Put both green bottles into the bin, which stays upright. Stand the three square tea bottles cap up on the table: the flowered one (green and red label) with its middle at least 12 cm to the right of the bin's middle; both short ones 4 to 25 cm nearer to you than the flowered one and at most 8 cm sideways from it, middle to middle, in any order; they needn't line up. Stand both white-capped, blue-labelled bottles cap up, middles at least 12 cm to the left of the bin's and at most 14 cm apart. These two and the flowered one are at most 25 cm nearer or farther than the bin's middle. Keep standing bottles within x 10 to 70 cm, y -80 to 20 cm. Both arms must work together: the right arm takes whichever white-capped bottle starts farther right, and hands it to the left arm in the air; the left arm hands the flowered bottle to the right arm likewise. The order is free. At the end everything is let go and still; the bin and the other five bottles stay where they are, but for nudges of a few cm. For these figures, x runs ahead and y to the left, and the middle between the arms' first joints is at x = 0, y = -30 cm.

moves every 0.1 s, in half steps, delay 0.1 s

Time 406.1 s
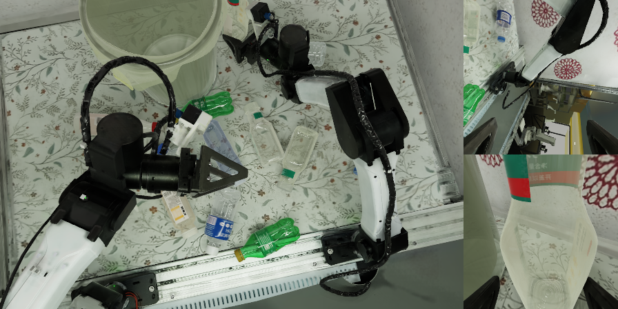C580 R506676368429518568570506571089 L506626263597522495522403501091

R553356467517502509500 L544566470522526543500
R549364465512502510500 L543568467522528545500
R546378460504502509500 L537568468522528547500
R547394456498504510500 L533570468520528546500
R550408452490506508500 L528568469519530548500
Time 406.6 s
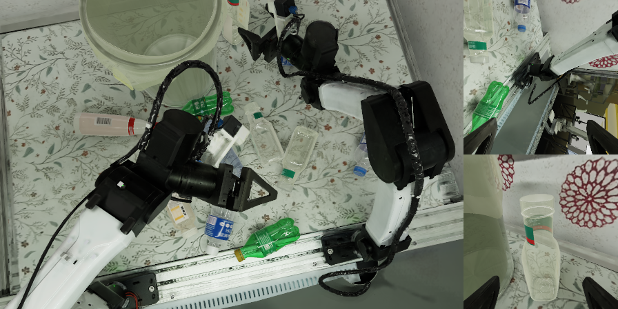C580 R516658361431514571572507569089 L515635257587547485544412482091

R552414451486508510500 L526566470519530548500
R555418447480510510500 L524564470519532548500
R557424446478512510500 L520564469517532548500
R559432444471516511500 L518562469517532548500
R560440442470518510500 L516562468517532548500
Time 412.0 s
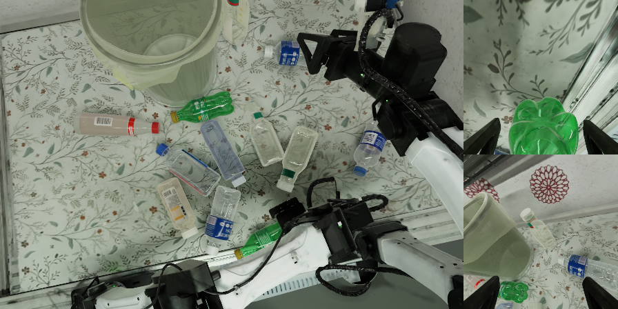C580 R543630332447539576583545535089 L535688237490599494545499411081

L498508498500502500484
L498508498500502500484
L498506498500502500484
L498504498500502500484
L498504498500500500484
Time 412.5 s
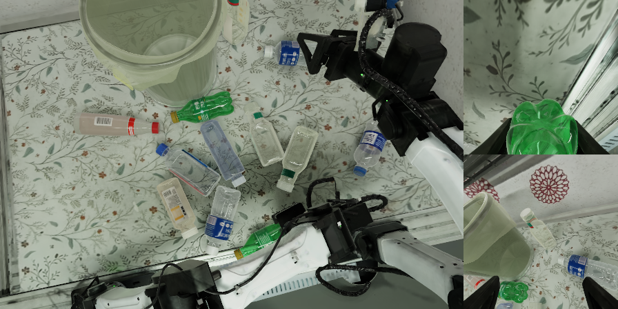C580 R543630332447539576583545535089 L535688237490599494545499411057

L498504498500500500484
L498504498500500500492
L498502498500500500492
L498492498500500500492
L498482498
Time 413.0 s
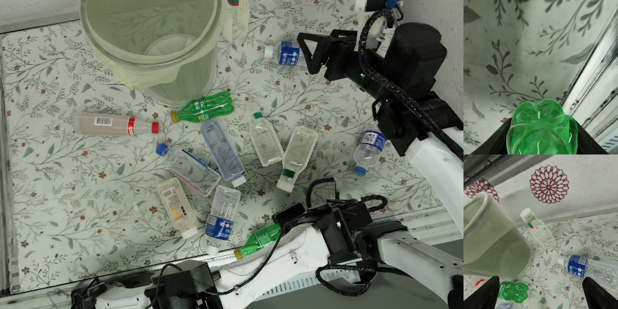C580 R543630332447539576583545535089 L535688237490599494545499411056

L498452502
L495422503
L489400516506500499490
L480392529509500498490
L466392538513500498490
L461386545515500495490
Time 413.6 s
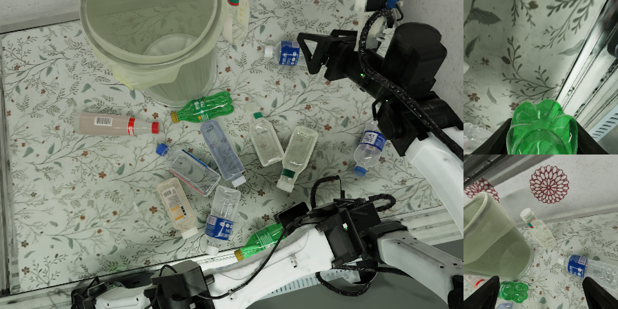C580 R543630332447539576583545535089 L534681238489599495544501410056

L459382557520500492490
L459382564522500490490
L471408547516502493490
L482434529511502494490
L489454514507502495490
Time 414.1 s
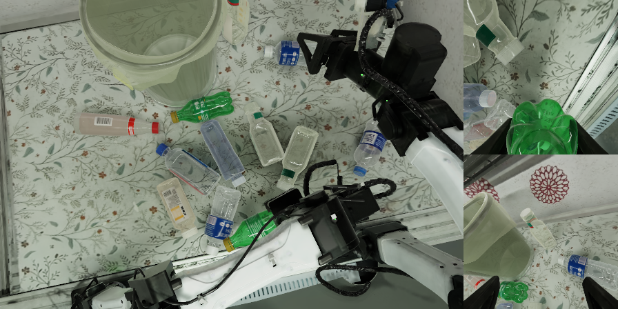C580 R543630332447539576583545535089 L529668247491600504545508411056

L490460508505502497490
L493460507503502494490
L493460507503502494490
L497462507503500494490
L499468508503500494490
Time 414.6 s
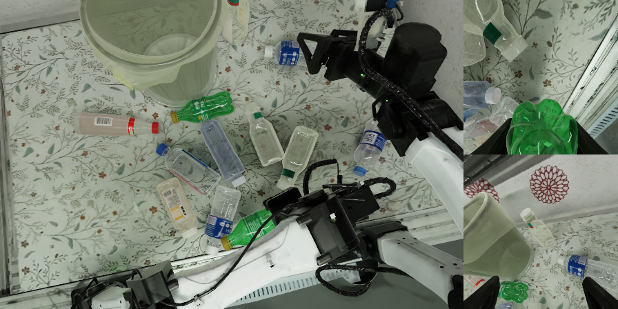C580 R543630332447539576583545535089 L528665247491599505544509411056

L499482506
L497498504
L498506502
L500508500
L502506500
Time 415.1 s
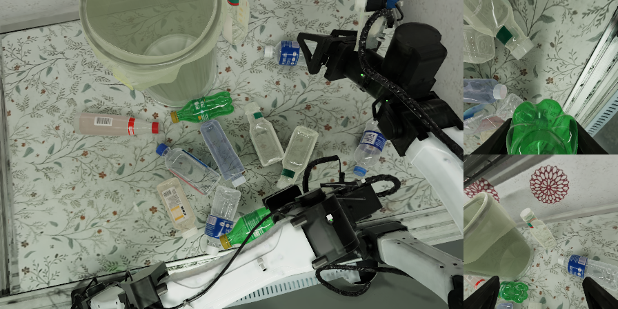C580 R543630332447539576583545535089 L528661248493600507544509411056

L502506500
L502506500
L502506500
L502506500
L502506500
L502506500
L495494513504500499490
L489480526510502500490
L480462543516506499490
L473442554523508496490
L468428559525510497490
L466414561527510495490
L466408561530512493490
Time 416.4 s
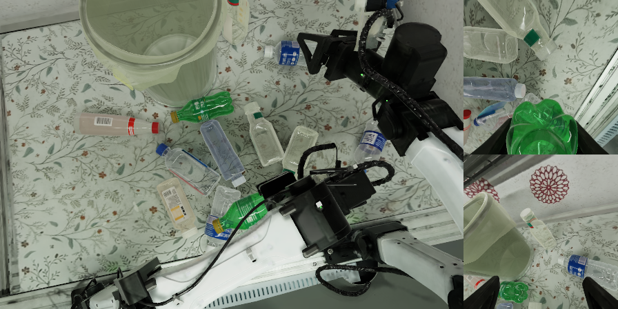C580 R543630332447539576583545535089 L524657257493599515542517411056

L462412560529512495490
L461414558529512497490
L464416560531512498490
L464416560531512498490
L464414558531510498490
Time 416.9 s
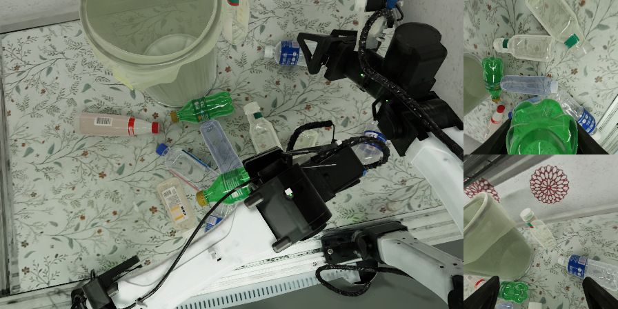C580 R543630332447539576583545535089 L517644268495595531537530412056

R491514494493498495500 L468410561531510496490
R481526490486496489500 L468410561531510496490
R471546482475494479494 L466410561531510496490
R462564476467492471495 L466412559533510498490
R459588472460490466493 L468410559533510496490
